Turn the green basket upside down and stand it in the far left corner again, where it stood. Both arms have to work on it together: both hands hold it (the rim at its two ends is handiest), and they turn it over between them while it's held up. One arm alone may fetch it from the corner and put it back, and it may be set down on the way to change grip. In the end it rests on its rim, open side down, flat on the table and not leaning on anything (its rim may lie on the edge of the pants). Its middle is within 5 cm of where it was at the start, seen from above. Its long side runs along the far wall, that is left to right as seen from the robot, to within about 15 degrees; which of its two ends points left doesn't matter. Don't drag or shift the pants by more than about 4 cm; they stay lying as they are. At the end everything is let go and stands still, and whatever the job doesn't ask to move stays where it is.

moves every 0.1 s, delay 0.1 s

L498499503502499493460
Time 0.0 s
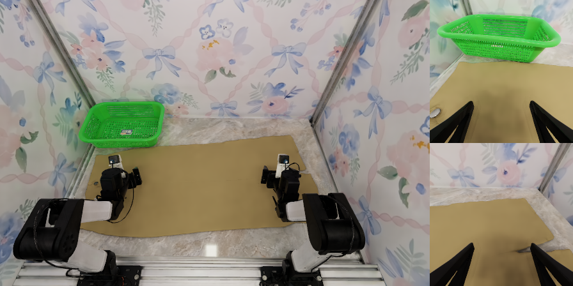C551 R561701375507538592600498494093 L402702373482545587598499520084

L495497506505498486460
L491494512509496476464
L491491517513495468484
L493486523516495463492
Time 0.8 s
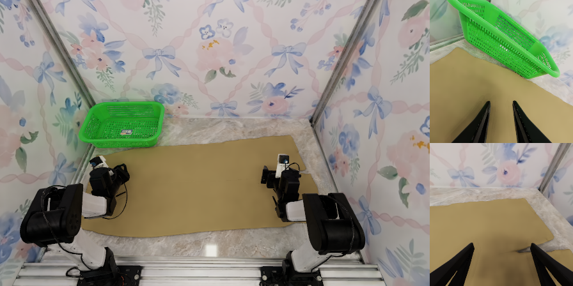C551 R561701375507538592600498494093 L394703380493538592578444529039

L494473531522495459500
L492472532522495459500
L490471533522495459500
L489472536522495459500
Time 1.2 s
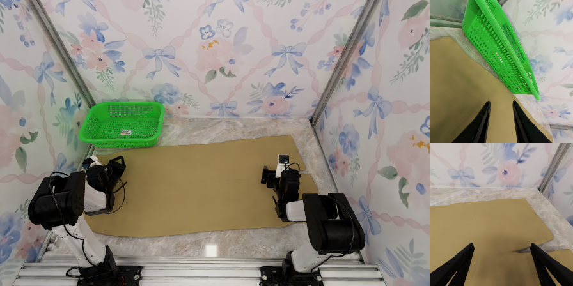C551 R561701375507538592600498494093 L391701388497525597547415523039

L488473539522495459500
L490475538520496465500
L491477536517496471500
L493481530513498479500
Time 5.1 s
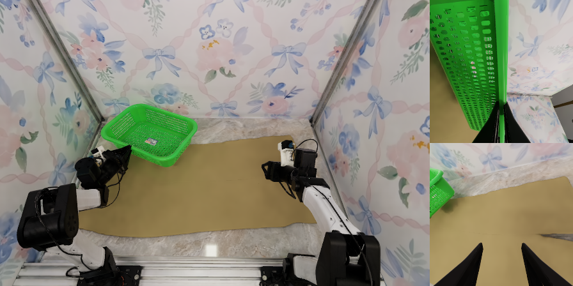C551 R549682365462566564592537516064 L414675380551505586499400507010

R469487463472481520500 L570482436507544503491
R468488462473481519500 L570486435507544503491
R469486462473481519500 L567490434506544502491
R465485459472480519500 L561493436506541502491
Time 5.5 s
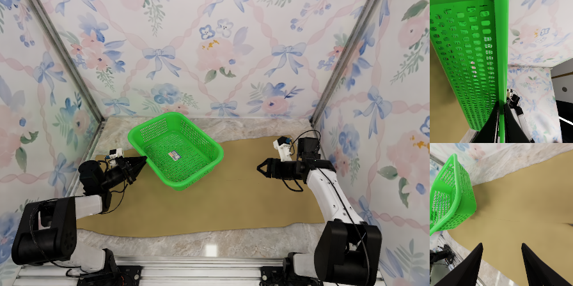C551 R542678359442571540581555519064 L434673365581504558501400506010

R462484457471479520500 L555495439506539501491
R457487455469477518500 L540495450506530501491
R451489453468475518500 L526495462506522501491
R453494456471476514500 L512494475506513501491
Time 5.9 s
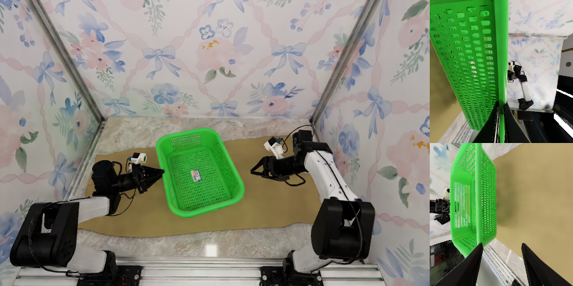C551 R533676353427568508568571517064 L448674352596504528502400506010

R459496460475479511500 L505493483507508500491
R467497467480484508500 L501492488507505500491
R473497473484487506500 L501491490507504500491
R479496479488491505500 L501491490507504500491
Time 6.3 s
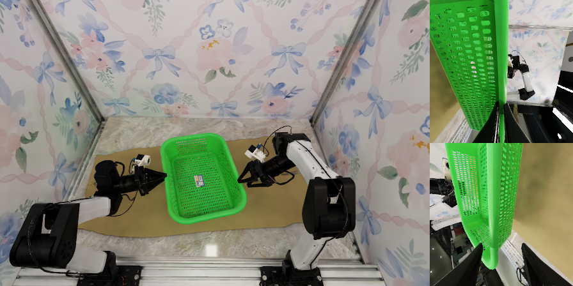C551 R522679346425563480561578515064 L449674351597504526503400506010

R484496483490493504500 L501492490507503500491
R489493487492496503500 L501493491506503500491
R493491490493498503500 L500495494504502500491
R495490491494499503500 L500497497
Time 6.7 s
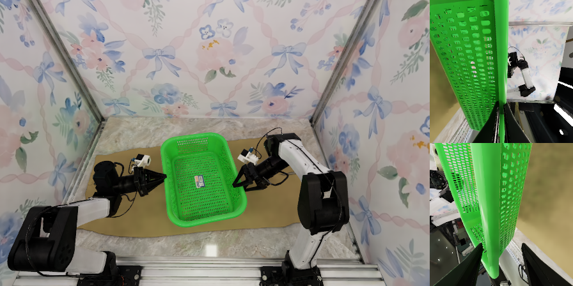C551 R519680344426561474560579515064 L449672349597503523503400501010

R496490492494499503500
R496491492494499503500
R496491492494499503500
R496492492495499503500
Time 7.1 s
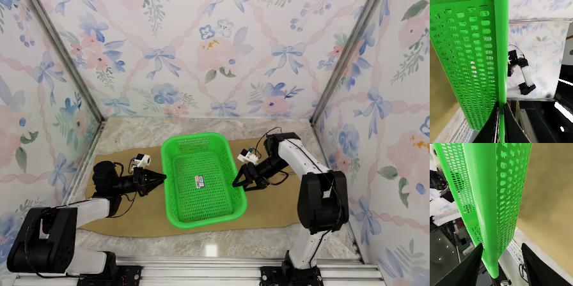C551 R519679344425560473559580514064 L449672348597503522503400500010

R497494493496499502500
R498496495497500501500
R499498498
hold
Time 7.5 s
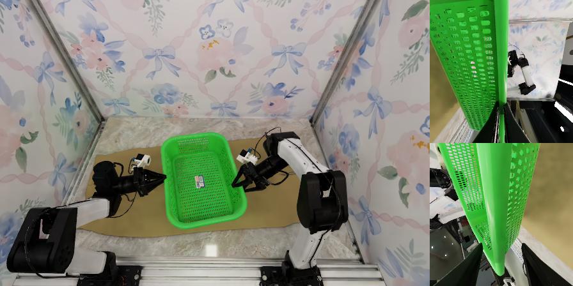C551 R518678342424558470557581512064 L449672348597503522503400500010

hold
hold
hold
R500501501500500500460
R500501500500500500460
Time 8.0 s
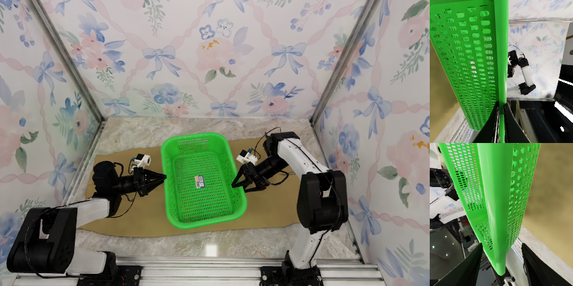C551 R518678342424558470557581511045 L449672348597503522503400500009

R500501501500500500460
R500501500500500500475
R501502500500500499487
R501502500500500499487
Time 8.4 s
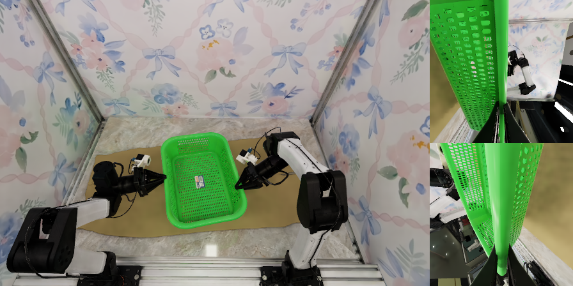C551 R518677342424557470556582512014 L449672348597503523503400500010

R501502500500500499487
R499500507507499500490 L497495504506499501491
R496499514513498501490 L495490506513497502491
R492495527524496503490 L492482510524496504491
R488492537534494505490 L489474513534494505491
R486487545541494506490 L488468516540494507491
R485484548544494508490 L489464517544494509491
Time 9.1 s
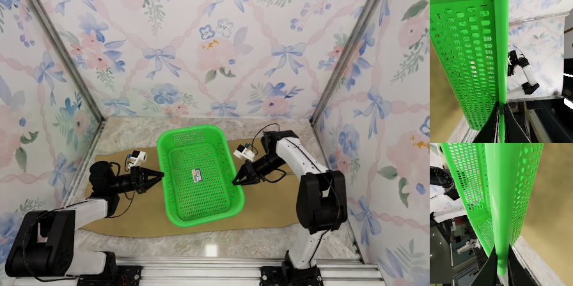C551 R515678349423560479552579532014 L446669350596501528507403478009

R485479550546494509490 L490460516546494510491
R485475551547494510490 L490458515547494511491
R484471550547494511490 L491457513547494511491
R484468550548495511490 L492456512547494512491
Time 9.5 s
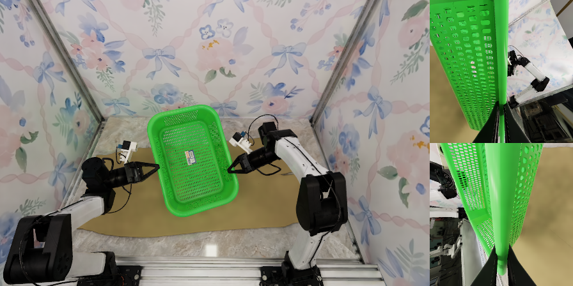C551 R510675361418557497542565563014 L443661354594498534518419444009

R484464548548495512490 L493455510548495513491
R484461546548495513490 L494454509548495514491
R485458543547496513490 L495455508548495514491
R486456541546496513490 L496456506547496515491
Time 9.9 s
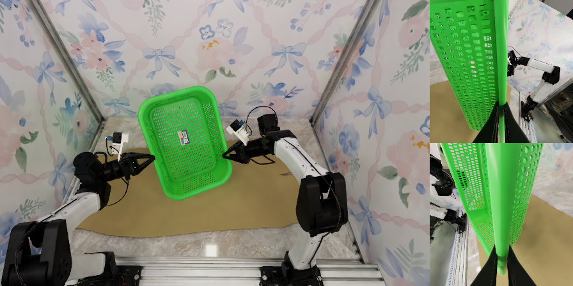C551 R506668374411544513532538587014 L441651356593495537530450419009

R486452538546497514490 L497456504547496515491
R487449536546497514490 L498455503547496515491
R488447532545497514490 L498457502546496516491
R489446530545498515490 L499457501545497516491
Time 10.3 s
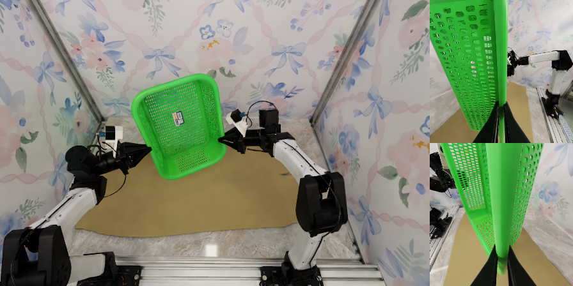C551 R502656385406524524526504597014 L441640358592492538537491407009

R490444526544498515490 L500458500545497516491
R492441523544498515490 L501458499545497516491
R495437517544499515490 L502457497545498515491
R497430513545500515490 L503454495546498516491
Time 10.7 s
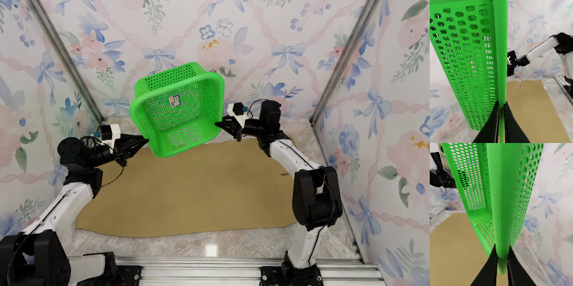C551 R499643393403501526524470592014 L440631359592490537538532413009

R501425506546501515490 L505452492547499515491
R504423501545501515490 L506452491546499515491
R507424495545501515490 L507453490546499514491
R510425491543502515490 L508454490545500514491
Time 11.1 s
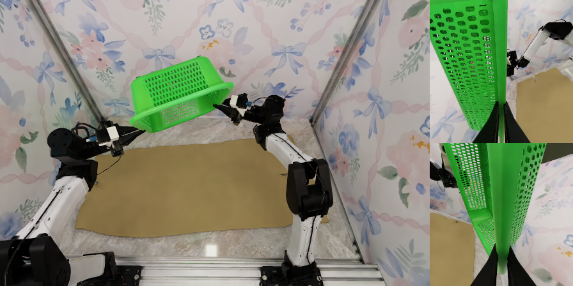C551 R498623397404479519528438573014 L441619358594488533531570436009

R514426485542502515490 L510455489544500513491
R518427481541503515490 L511456489543501512491
R519435479537503513490 L512461491539501511491
R518444479532503512490 L511467493533501509491
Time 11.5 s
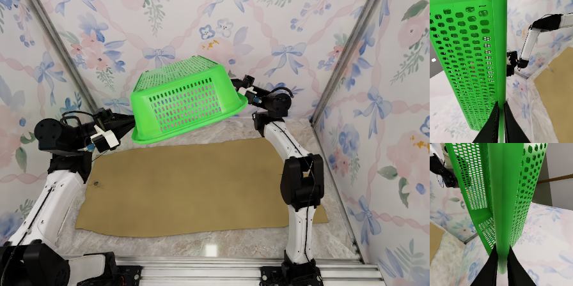C551 R500600392408461505537416539014 L443605354596487527520594473009

R515461485523503510490 L509476498524501506491
R512474491516503508490 L507484502517501504491
R509489499507502506490 L505491506508500502491
R507496504502502505490 L503495508503500500491
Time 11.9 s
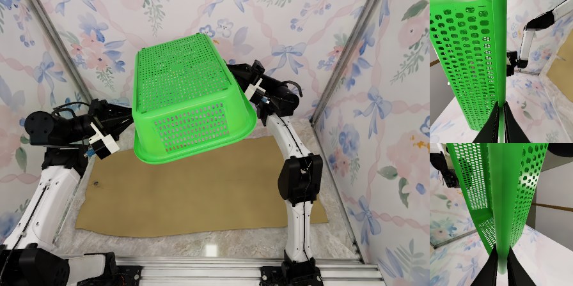C551 R503589387410456496543411517014 L445599352597488522513599496009

R505499506499501504490 L502496508
R505499506498501503490 L502497508
R504499506498501503490 L502496507
R504499506498501503490 L502496507
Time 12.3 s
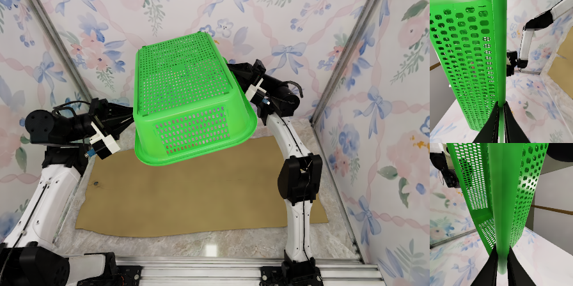C551 R504589387410456496543411516014 L445599352597488521513599497009

R504499505498501503490 L502496506
R503499505498500503490 L501496505
R502498503498500503490 L500496503
R501498502499500503490 L500497502
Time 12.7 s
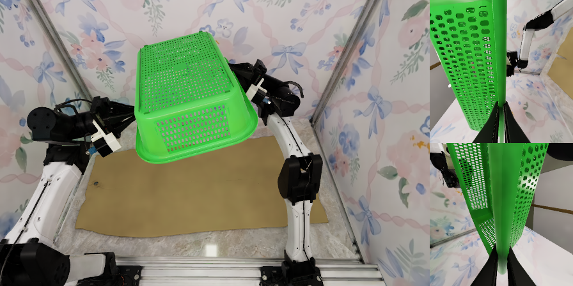C551 R504589388411455497544412517014 L446599353597488520513599496009

R501497501 L500497502
R501497501 L500498502
R501498501 L500498502
R501498501 L500499502
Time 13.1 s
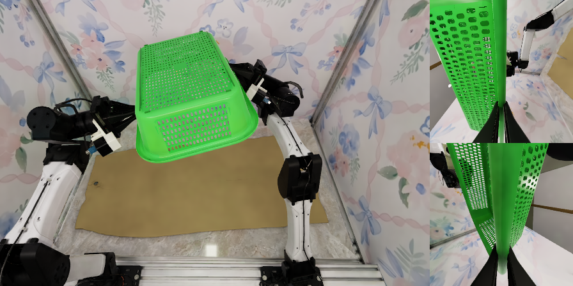C551 R505589388411454497544412517014 L446598353597488520513599496010

R500498501 L499499502
R500498501 L499499502
R500498501 L499499502
R500498501 L499499502
R500498501 L499499502
R500498501 L499499501
R500498501 L499499501
R500498501
R500498501
R500498500
R500498500
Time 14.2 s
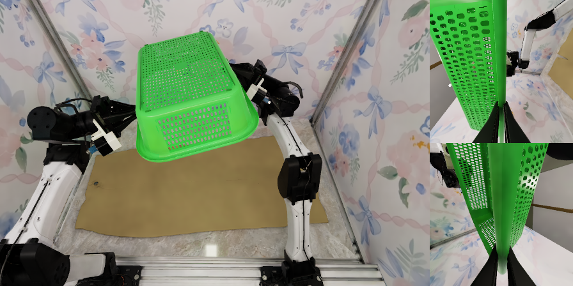C551 R505589389411454497545412518014 L446598354597488521513599496010

R501498500
R501498499
R501498499
hold
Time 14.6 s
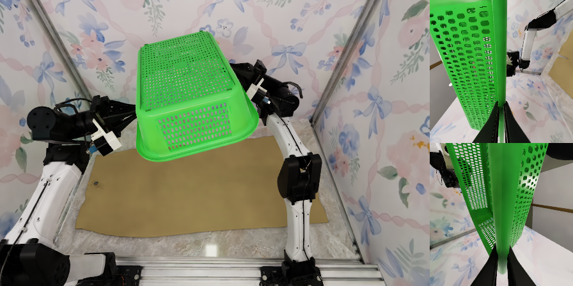C551 R505589389412453497545413518014 L446598354597487521514599496010

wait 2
R504501500500501500540
R508503500499502500540
R520512499498506496540 L494507505499497502491
R529518493498509491540 L491516506498496504491
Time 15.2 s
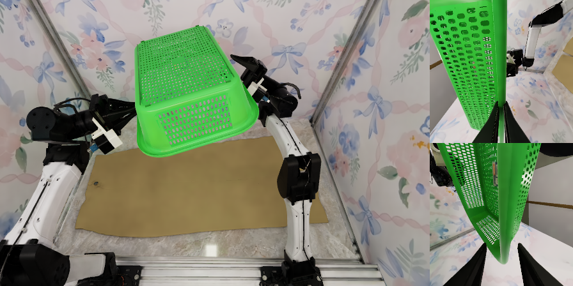C551 R506592393415447504552418524058 L445597355596485525516599498010

R537514483501513488535 L482528514496491506491
R540504475504516488516 L473538523494485506491
R534501473504516487500 L464553534492479507491
R527504476502515486500 L458565540491475508491
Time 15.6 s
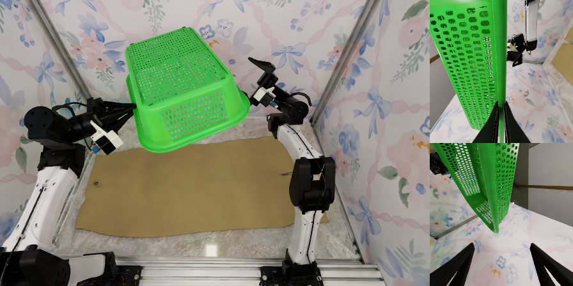C551 R519598394417451526555420523092 L438604361590488542514599499010

R520507482500512486500 L456573542491473509491
R515510486499510486500 L456574541492473509491
R510509488499506487500 L458572537494474509491
R507507486500503488500 L460568534496476509491
